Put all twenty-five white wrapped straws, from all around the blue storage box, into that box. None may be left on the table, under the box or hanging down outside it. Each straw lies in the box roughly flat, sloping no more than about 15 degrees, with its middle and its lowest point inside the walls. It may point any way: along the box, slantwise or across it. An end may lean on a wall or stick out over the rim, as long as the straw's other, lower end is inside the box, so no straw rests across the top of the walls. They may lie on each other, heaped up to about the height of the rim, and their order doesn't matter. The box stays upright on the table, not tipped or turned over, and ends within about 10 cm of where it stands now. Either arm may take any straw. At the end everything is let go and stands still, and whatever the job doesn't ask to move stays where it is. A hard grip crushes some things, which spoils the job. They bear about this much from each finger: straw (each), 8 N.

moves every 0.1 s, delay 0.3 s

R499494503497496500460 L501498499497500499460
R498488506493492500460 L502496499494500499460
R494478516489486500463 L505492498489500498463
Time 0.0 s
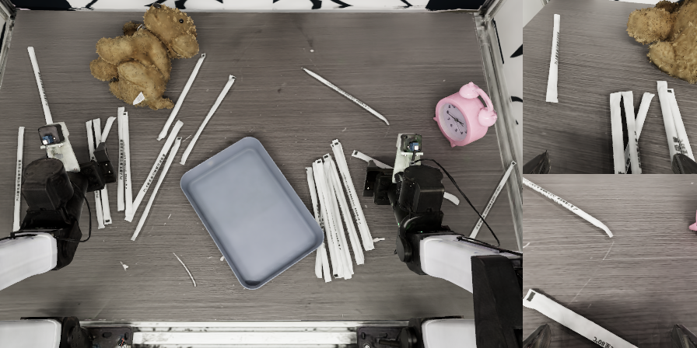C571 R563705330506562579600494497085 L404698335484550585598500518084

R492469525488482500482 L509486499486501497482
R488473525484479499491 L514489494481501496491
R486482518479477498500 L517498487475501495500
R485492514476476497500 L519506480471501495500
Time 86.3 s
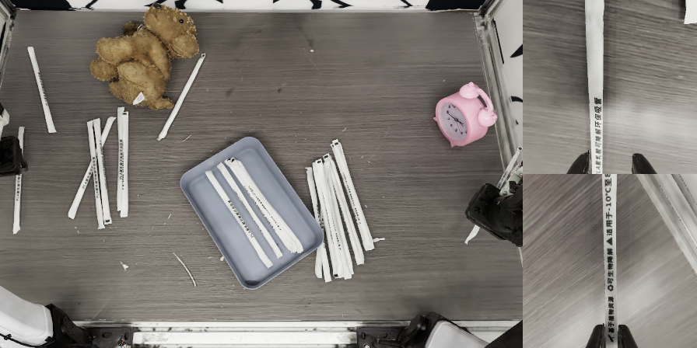C571 R600696300514597519582500442007 L371702325498600508599501516027

L495494510504502500500
L496494510504501500500
L496495508504501500500
L497495508504501500500
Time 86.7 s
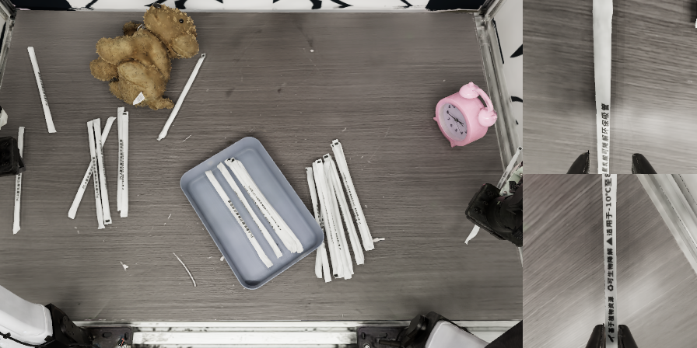C571 R600696300514597519582500442007 L369703325498600509599501515027

L497495507503501500500
L498496506
L499498503
hold
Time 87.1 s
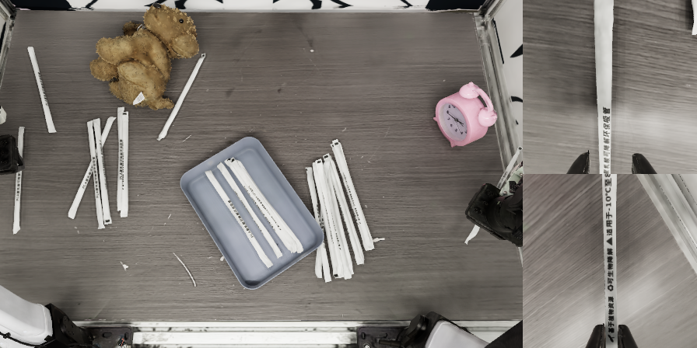C571 R600696300514597519582500442007 L369702326498599511599500515027

hold
L500501499
hold
hold
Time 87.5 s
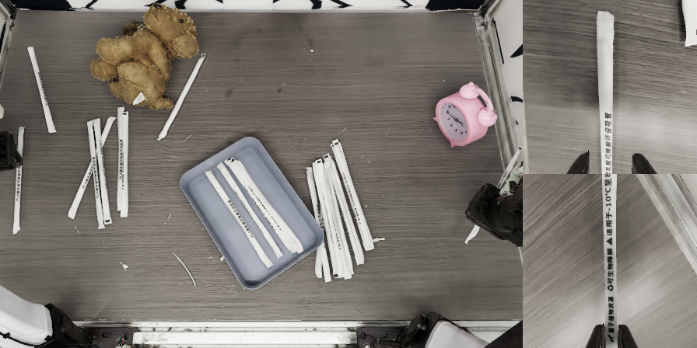C571 R600696300514597519582500442007 L368701328498599513599500514027

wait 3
R500491500500498500500 L500503497497499502500
R499481500500495500500 L499507495493499504500
R498467499500491500500 L499512494489499506500
R495459497500488501500 L498516493486499508500
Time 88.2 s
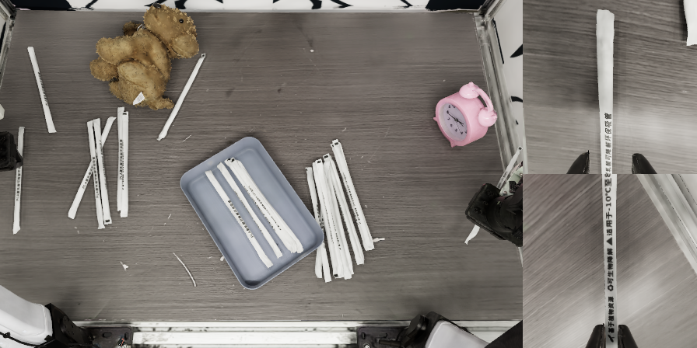C571 R600696300514597519582500442007 L368701328498599512599500514027

R492463494499489501500 L499513494487499508500
R486464491498488502500 L500510495490499506500
R481465488497487503500 L498506495494498505500
R478461489497486503500 L498506496497498504500
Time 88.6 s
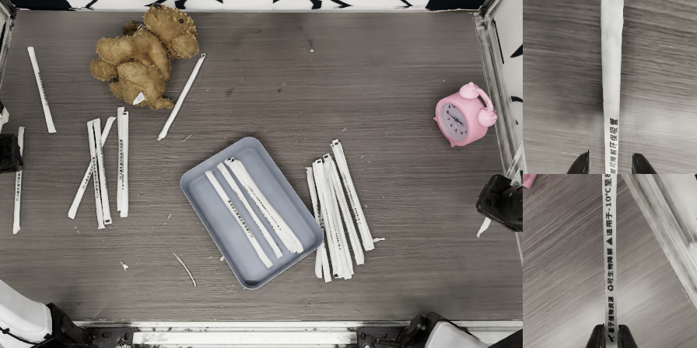C571 R601684303515596523586498450007 L368706327495600502599505513027

R480469490498489503500 L499505497498498503500
R473473489498488503500 L499506497498499502500
R466477487497488504500 L500508496498499502500
R460473488497486504500 L500509496497499502500
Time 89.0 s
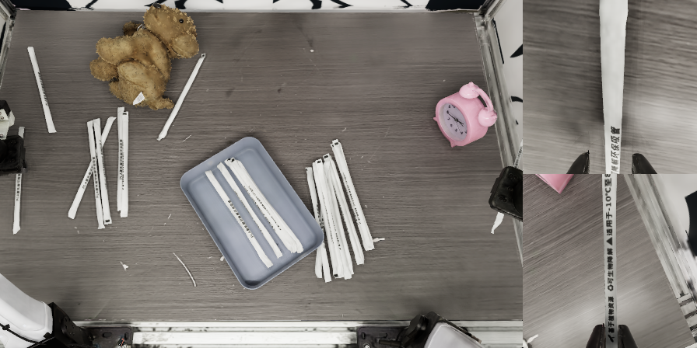C571 R599673303514596524591498458007 L367708326492600499599508514027

R469477490498490503500 L501508495498499502500
R466484488498490503500 L501507495497499502500
R460492487497490503500 L501507494497499502500
R453493487498488502500 L500506495498499502500
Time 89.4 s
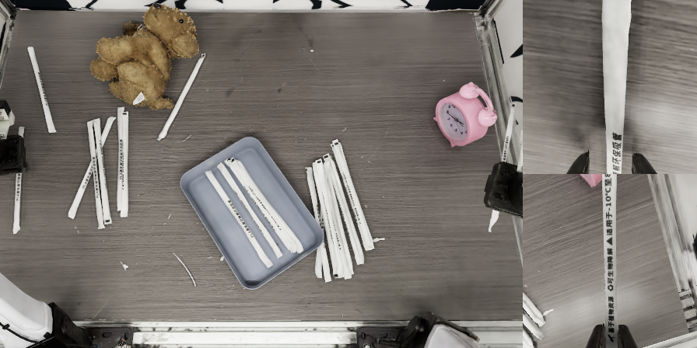C571 R590665302510596525595498470007 L367709327492600500599508514027

R465494489499493502500 L501506495498499502500
R467498489499494502500 L501506495498499502500
R465502489499494501500 L501505495497499502500
R458505489498492501500 L501505494497499502500
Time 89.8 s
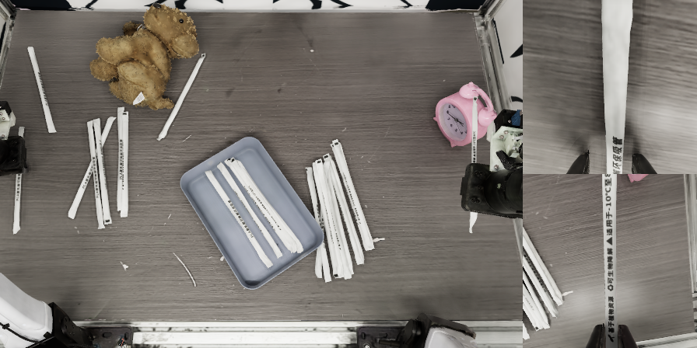C571 R578661301505597525599499485007 L367709327492600500599508514027

R468507489498495501500 L501505494497499501500
R471512488497496501500 L502504495
R469515489497496500500 L502503496
R462516489498493500500 L502503496
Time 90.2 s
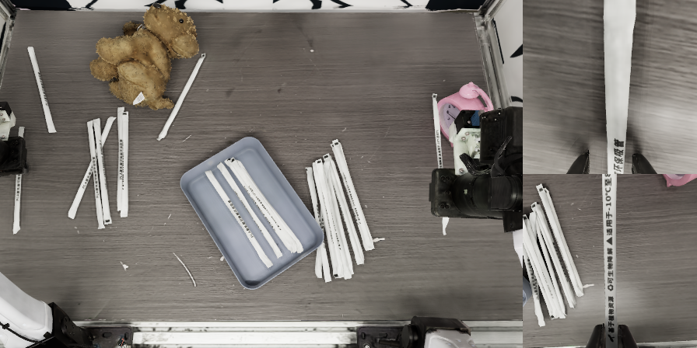C571 R563660300500596527600500499007 L367710326491600499599509514027

R472512493500496500500 L502503496
R474513495501497500500 L502503496
R471515496501496500500 L502503496
R464518496501493500500 L502502496
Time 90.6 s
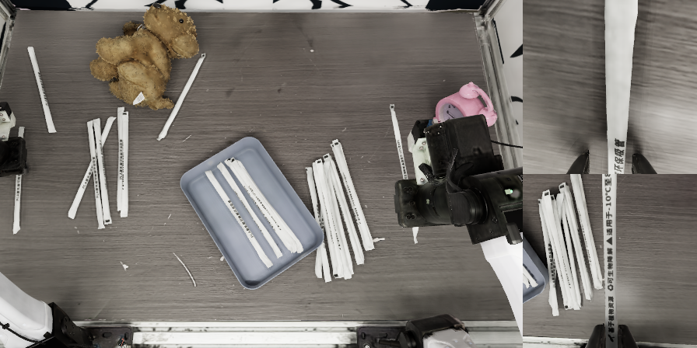C571 R553664297498597524600500509007 L367710326491600499599509514027

R473516497501495501500 L502502496
R474519499500496500500 L502502496
R471521499500495500500 L502502496
R464524499500492499500 L502502496
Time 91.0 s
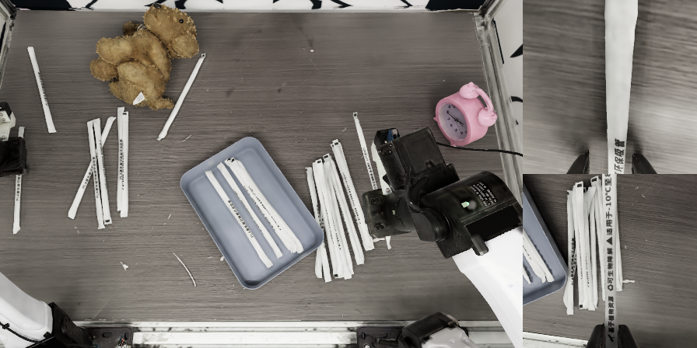C571 R540667295495597524598500521007 L367710326491600499599509514027

R473521499500494500500 L502502496
R474522500501495500500 L502503496498500500481
R472523500501494500500 L502503496498500500481
R466528499500492500500 L501504496499500500491
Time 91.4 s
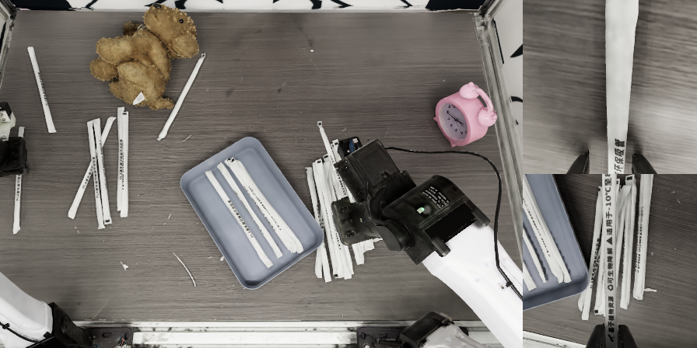C571 R531672295493597523596500529007 L367710326491600499599509514027

R474524499500494500500 L501503497
R476525500501494500500 L501503497
R474527500501493501500 L500503497
R469533499501491500500 L500503497
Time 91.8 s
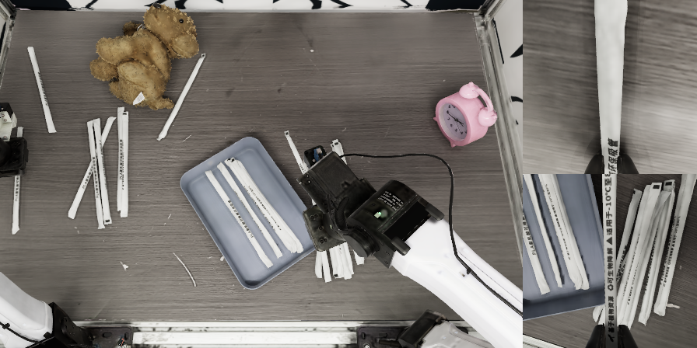C571 R521678294491597522592500539007 L367710326490600498599510514007

R476529499500493500500 L500503497
R479531500501493500500 L500503497
R480533500501492501500 L501503497
R480537499501491500500 L501503497
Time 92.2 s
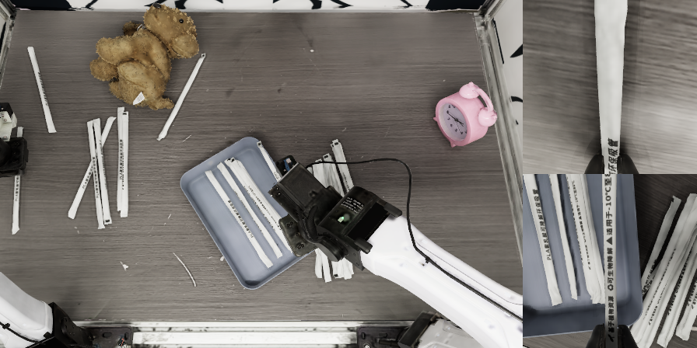C571 R511687293489597521588500548007 L367710326490600498598510514007

R484540498500493500500 L500503497
R487539499501496501500 L500503497
R492531500 L501498497
R495523500 L502492497
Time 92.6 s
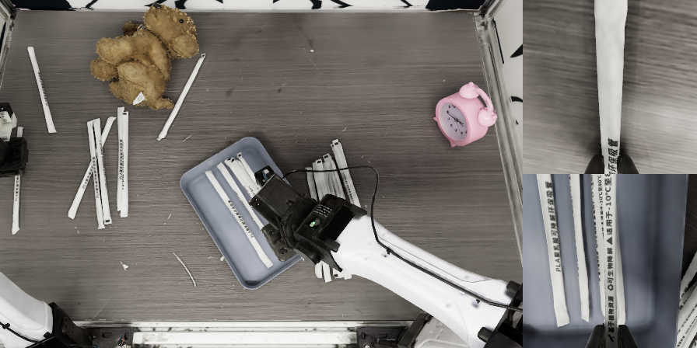C571 R506695293488597520584500554007 L367710326490600498598510514007

R497514501501500502520 L506483498
R499510500500500501520 L510474499
R506501501496503499511 L515461501
R512493503492506498500 L517450506
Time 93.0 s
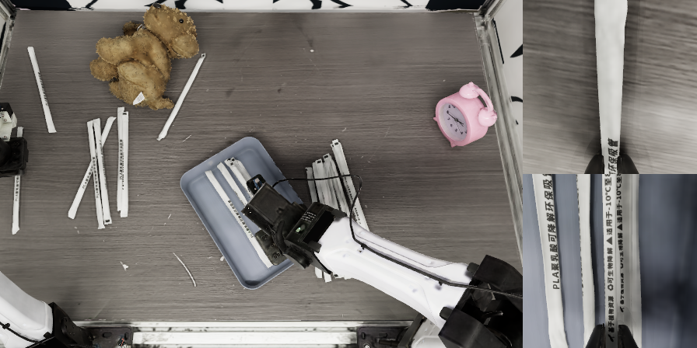C571 R503704293486597521583500556016 L367710326490599498598510514007

R520482509487510498500 L510453509505499502500
R526476515483514498500 L504464507505499502500
R525482508483512497500 L500477504504499501500
R529488503481510497490 L499483503503499501500
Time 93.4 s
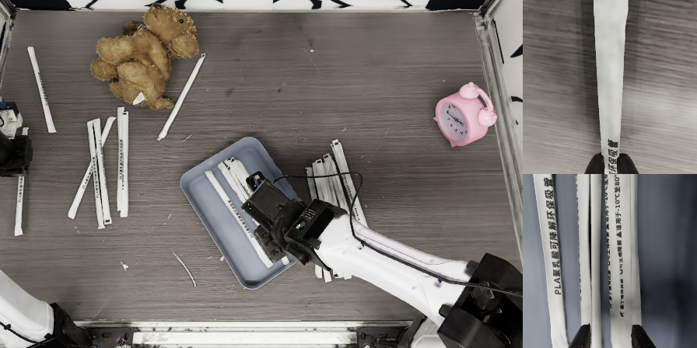C571 R503702295485597520584502554027 L372705325492599493599509513007

R533490501478510497490 L498483505504499501500
R529491500480508498494 L498483506505500501500
R531494506480509500500 L498485507505500501500
R530500504480508501500 L498487506505500501500
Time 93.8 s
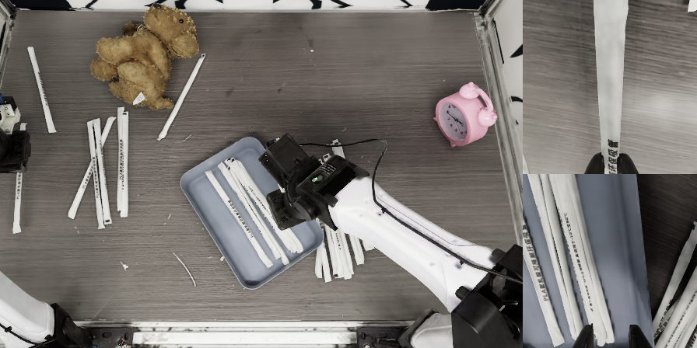C571 R510693304487599509592509538018 L373701325492599493599509514007

R528503503480507501500 L499493504503500501500
R521511499483506501500 L500498502
R512515493486503502500
R507518490488502502500
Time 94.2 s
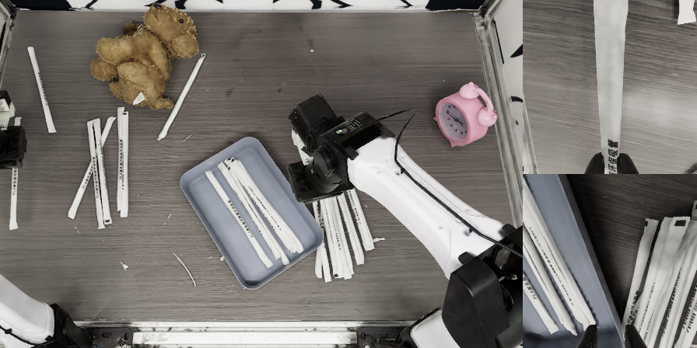C571 R519690312486599498596514524017 L372697326490599497598510514007

R504517490490501502500
R504515491491501502500
R505514492492502502500
R505515493492502501500
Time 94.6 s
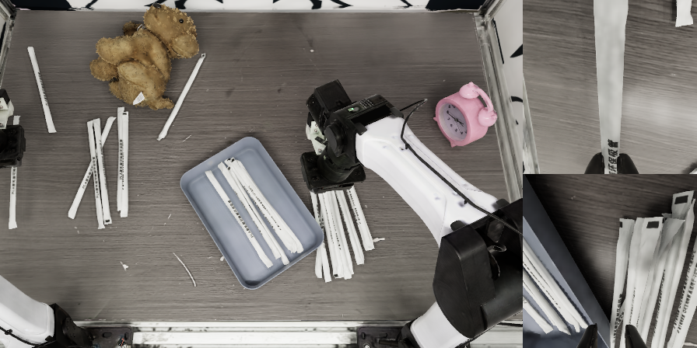C571 R522694313485598490597517519017 L372697326490599497598510514007

R505515493492502501500
R505516492492502501500
R504513492493502501500
R503509492495501501500
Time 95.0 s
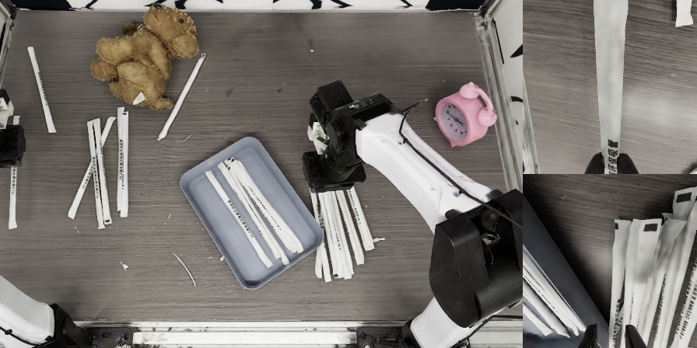C571 R523697313484598487597518516017 L372697326490599497598510515007

R503508491495500501500
R503507490495500501500
R503507490494500501500
R504507489494500501500
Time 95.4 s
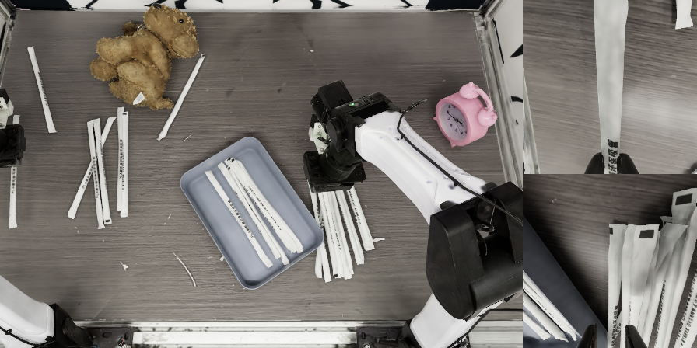C571 R523698314483598486597519515017 L372697327490599497598511515007

R503506490495500500500
R502504492496500500500
R501502495
R501501497
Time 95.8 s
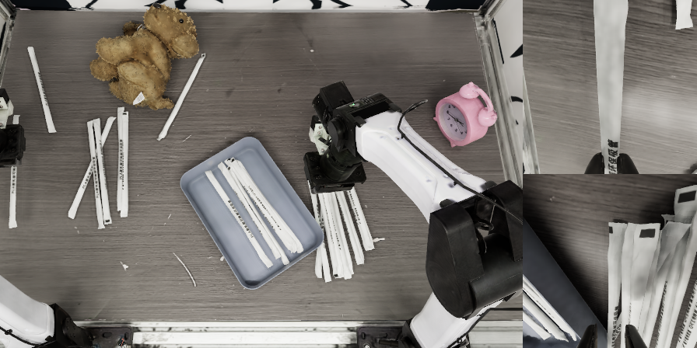C571 R523699313482597484597520514017 L372697327490599497598511515007

R501500497
R501500498
hold
hold
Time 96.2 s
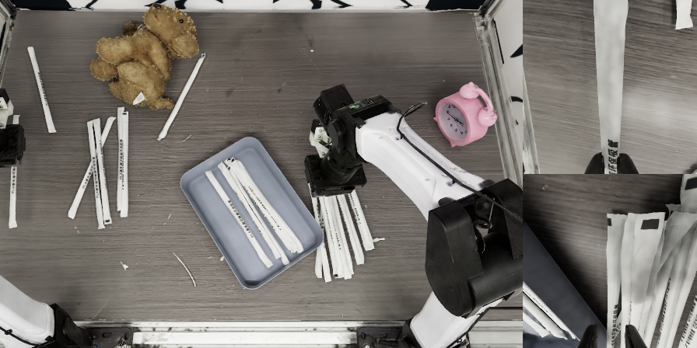C571 R523700312482597482597521514017 L372697327490599497598511515007

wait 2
R501499501501500499500 L505496488500499499500
R502497502501500498500 L510491476500497499500
R503496504501500497500 L521485470500496499500
R504496506502500496500 L528477473502495500500
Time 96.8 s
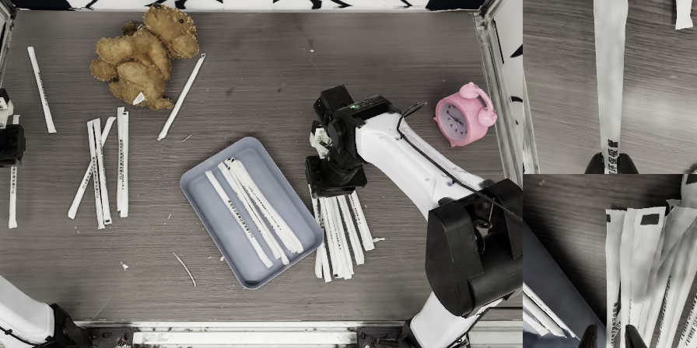C571 R524700311482597481597521514017 L372697326490599497598511515007

R504495509503500496500 L534475476503494499500
R503494510504500497500 L527484482501495499500
R503494512504500496500 L528488481500494498500
R504494513505500495500 L532490481500494498500
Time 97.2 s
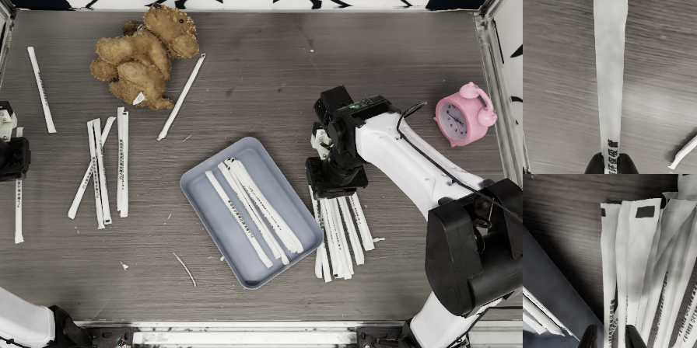C571 R525700310484597480597519514017 L380693318490599497598510518007

R505494515505499495500 L540488477499493498500
R504495512504500496500 L531487483500494498500
R504495512504500496500 L530488484500493498500
R505495513504499495500 L533491482500492498500
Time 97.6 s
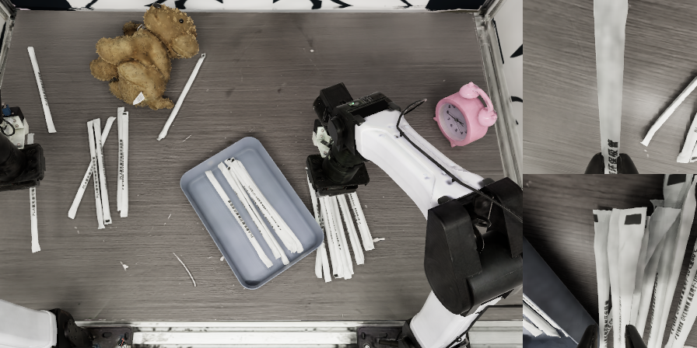C571 R526699312487597482598516515017 L388691313491600497597510521007

R506495515505499495500 L540491478499492498500
R505495513505499496500 L532490483500494498500
R505495513505499495500 L530491485500492498500
R506495513505499495500 L532493484499492498500
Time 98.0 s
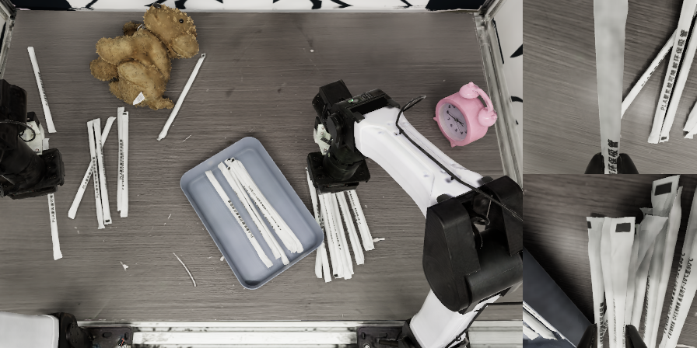C571 R527699314490598483598512515017 L401688309492600497597509525007

R506495515505499495500 L539493481498491498500
R505495513504499496500 L531493484499493499500
R505496514504499495500 L529493484499492499500
R506496514505499495500 L531495483499491499500
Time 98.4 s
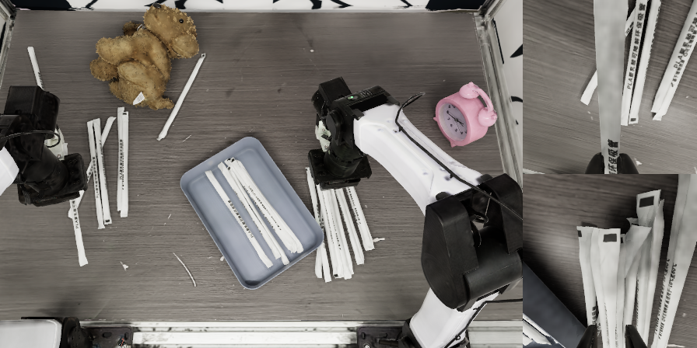C571 R528699315493599485598509516017 L410686306493600498596507528007

R506495515505499494500 L538495482499491499500
R505495513505499496500 L529495485499492499500
R505495514505499496500 L528496486499491499500
R506496514505499495500 L530496487499490499500
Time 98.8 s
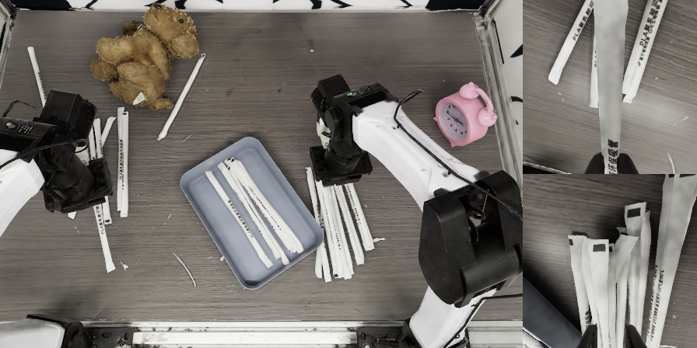C571 R530699317498599486598505517017 L424685303494600498595506532007

R506496516506499494500 L538496487500491499500
R505495515505499495500 L530496490500493499500
R505495514505499495500 L529497494500491499500
R506495514505499495500 L532500496499490499500
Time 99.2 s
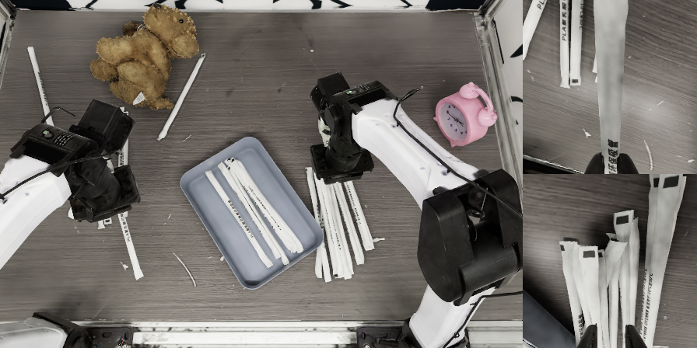C571 R531699319501599488598502518017 L433685300495600498593505536007

R507496515505499495500 L539501496499491499500
R506496513505499496500 L532501496500493499500
R506496514505499495500 L531502499501492499500
R506495515506499495500 L534504500501491499500
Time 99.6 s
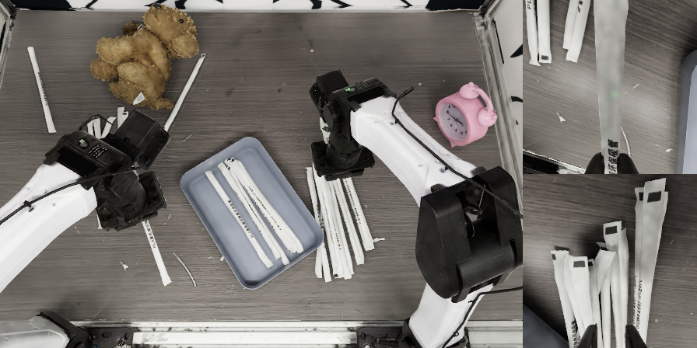C571 R532699321505599490598497518017 L446685296496600497591505541007

R506495517506499494500 L541507501501491499500
R505495515506499495500 L532506501501493498500
R505496516506499495500 L530509503501492498500
R506496516506498495500 L532512505501492498500
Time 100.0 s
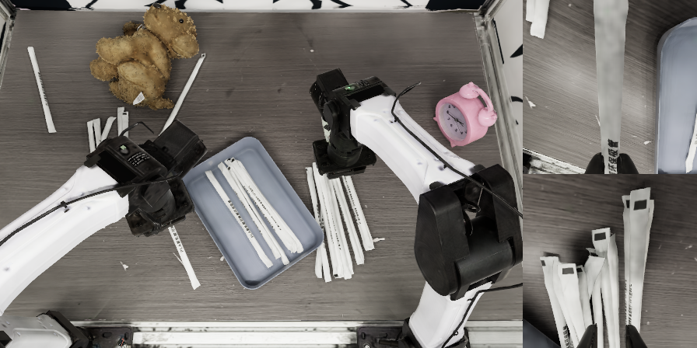C571 R534699322508599491598494519017 L455687295497600497589504545007

R506496517506498495500 L539517507501492498500
R504496517506499496500 L531513504501494499500
R505496518506499495500 L527517507501494498500
R506496519507499495500 L525521511501494498500
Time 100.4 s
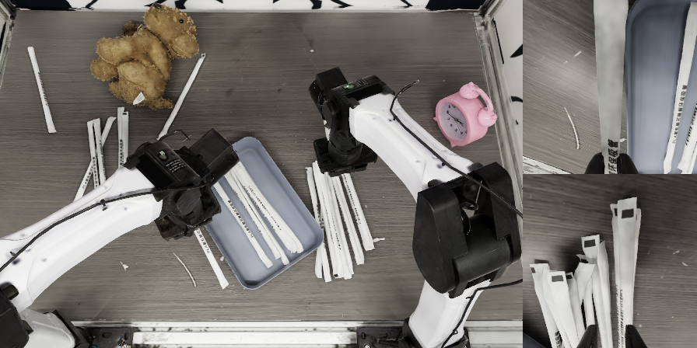C571 R535699324512599493597489520017 L467692295498600498587503550007

R506496519507499495500 L525525512501495498500
R507497520508498494500 L522529512501496499500
R508498523508498493500 L518529513501498498500
R508500524509498492500 L514521513
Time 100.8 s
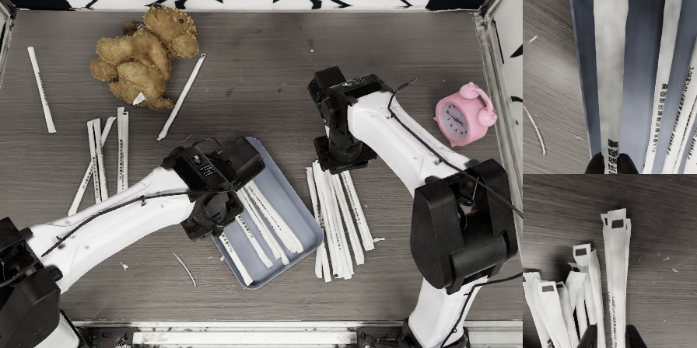C571 R536700325515599494597486521017 L474698297498600498584503554007

R508501524509498492500 L510515512
R506499520509498494500 L506507509501499499520
R503497517508499496500 L504503507501499499520
R502496514507499497500 L501492506501500500511
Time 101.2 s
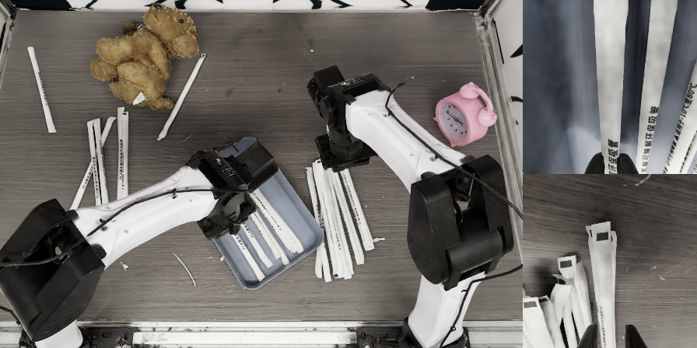C571 R539701328522598497595480522017 L478707299498600498583503555007

R501496512505500498500 L497483505
R501496511505500498500 L488472509
R500496510505500498500 L478465512501502502500
R500496510504500499500 L475466512
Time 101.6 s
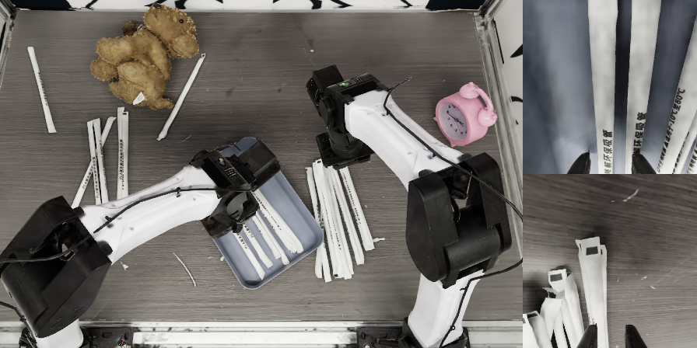C571 R540702330524597499595477522017 L480707300500600499583501555026

R499497508503500499500 L469467516501503502500
R499497506 L464471517501504502500
R499499503 L458473520502505503500
L466478515502505503500
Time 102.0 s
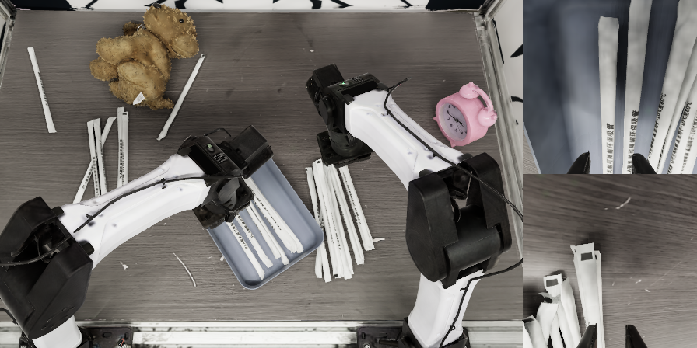C571 R540701332525597502594475522017 L476700304500600499583500556026

L466480515502506503500
L464483517502506503500
L458482521502506502500
L465483519503504502500
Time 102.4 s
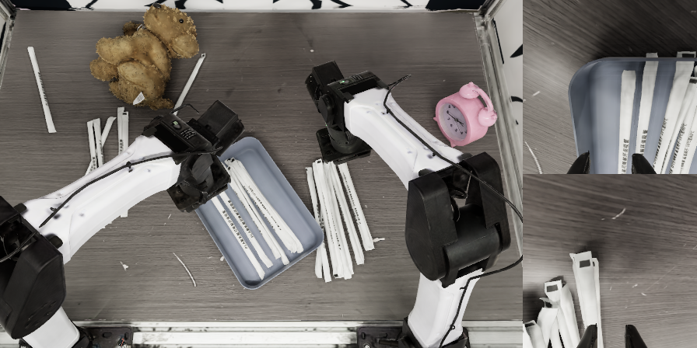C571 R540701332526597503594474522017 L467695310500600500583500555026

L465484518503505502500
L465485519503506502500
L460485522503507502500
L466485519504505502500
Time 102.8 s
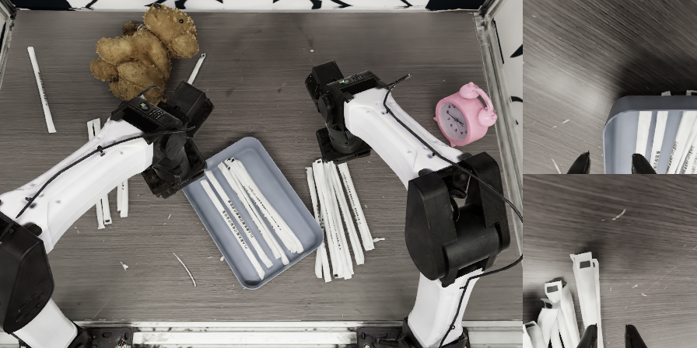C571 R540701333526597503594474522017 L456694316499600500584501554026

L466487519504506502500
L465488519503506502500
L460488523504506502500
L466489520503505502500
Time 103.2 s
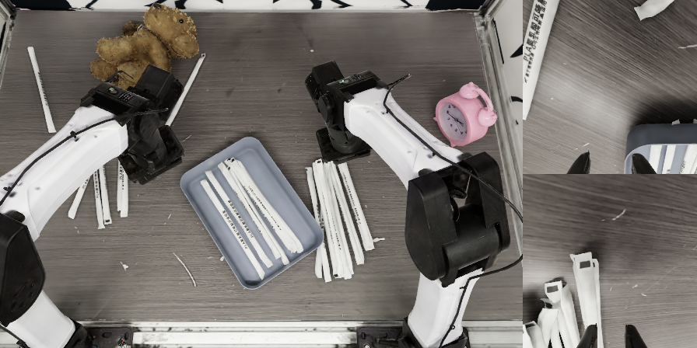C571 R540701333526597504594474522017 L446693321498600501585501553026

L466493519502506503500
L466495520502507503500
L460498522501506503500
L465501517500505503500
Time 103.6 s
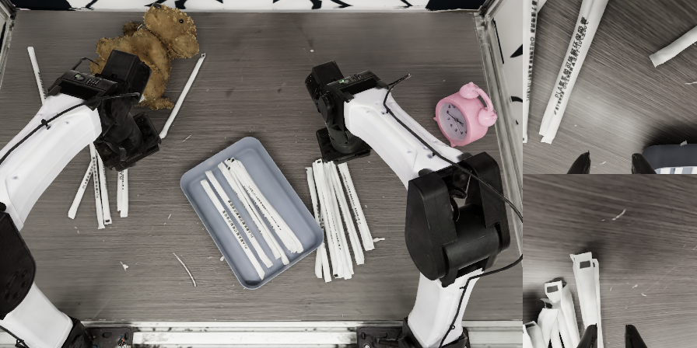C571 R540701333526597504594474522017 L436691328499600504586499551026

L465503518500505503500
L465503519500506503500
L460502524501506503500
L467502519501505503500
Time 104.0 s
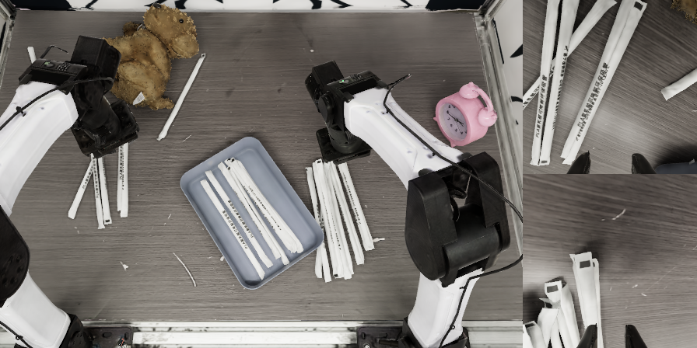C571 R540701333526597503594474522017 L426690334498600505587499549026

L466503518501505502500
L466503520501506502500
L460504525502506502500
L467504519501505502500
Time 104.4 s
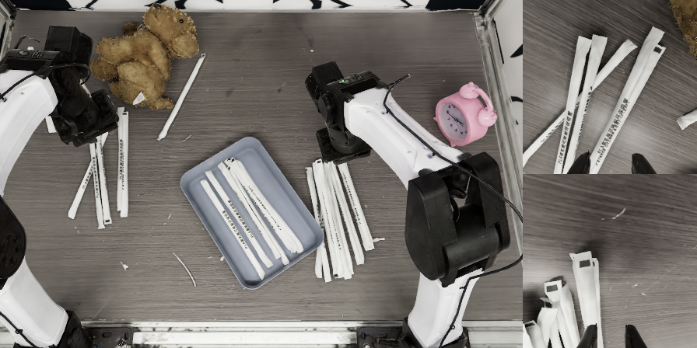C571 R540701332526597503594474522017 L416691340498600506588499547026

L467505518501505502500
L467505520501506502500
L462506524501506502500
L468505518500504501500
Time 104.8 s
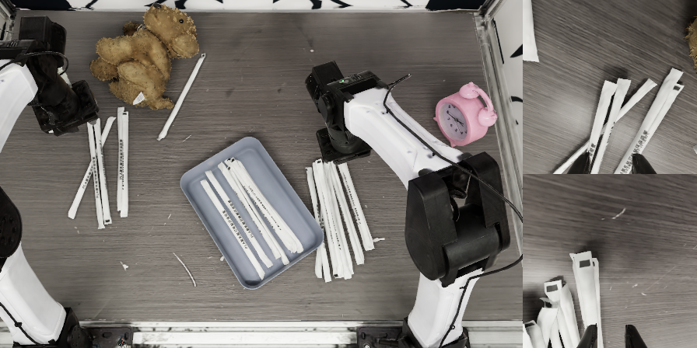C571 R540701332526597503594474522017 L405693346497600508589499546026

L466507515500504501500
L467507515500505501500
L465508519500506501500
L469508515499505501500
